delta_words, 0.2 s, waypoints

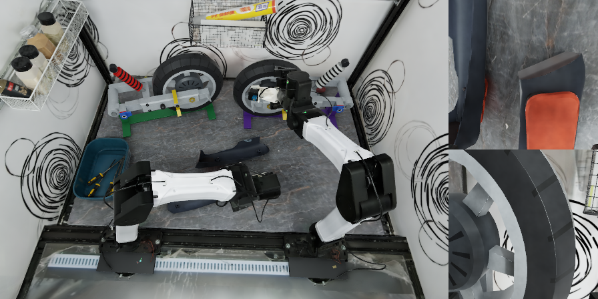R 178 625 619, -15 33 93, -2 -94 33, 83. L 33 777 306, -7 86 50, 29 50 -82, 88. Camera 886, 0 87 49, 100 0 0

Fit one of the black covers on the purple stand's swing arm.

R left 8 up 3 away 5 tipnear 1 ccw 3 tipright 4 close 1 L left 6 down 4 near 6 tipnear 1 ccw 1 tipleft 3
